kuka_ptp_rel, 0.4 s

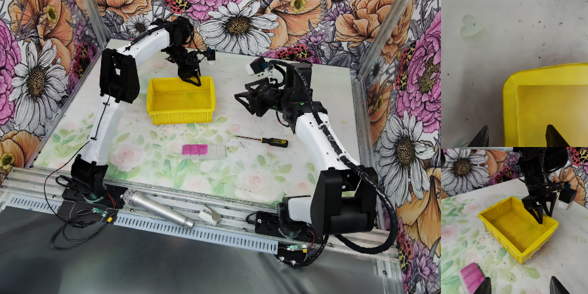R joints 15 65 48 -13 -43 -20, 289 -108 244, 43 83 -35, 88 -47 -1, 51. L joints -17 145 138 -69 24 58, 498 82 72, 9 -45 -89, -98 -22 1, 51. Camera -314 -138 852, 55 8 -83, 18 -98 2

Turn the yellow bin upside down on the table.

R: GRIP(49.9)
L: PTP_REL {A1 -0.05, A2 0.09, A3 0.32, A4 -0.23, A5 -0.08, A6 0.02}
L: GRIP(49.9)
